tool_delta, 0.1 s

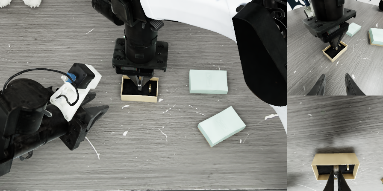R 4 692 396, 0 99 -11, 100 -1 -9, 7. L -79 644 316, 64 49 59, 68 0 -74, 31. Camera 733, 1 89 46, 100 -2 0

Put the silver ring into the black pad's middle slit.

R500501511499499500494 L500500500500500500501
